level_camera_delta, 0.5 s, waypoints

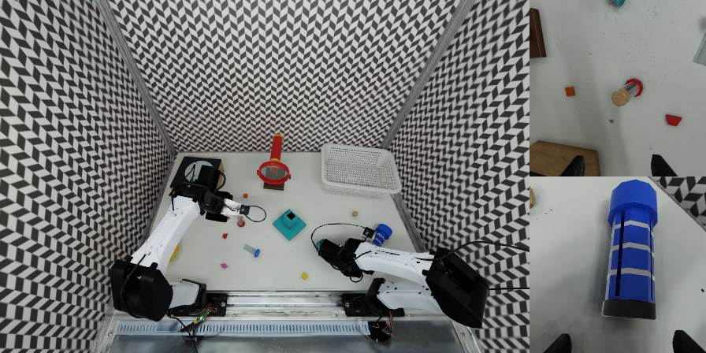R 375 828 284, 63 63 45, 72 -26 -64, 74. L -136 711 400, 30 91 29, -19 36 -91, 50. Camera 881, 0 79 62, 100 0 0

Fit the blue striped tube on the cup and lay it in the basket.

R512496500510504495501 L500500500501501500501
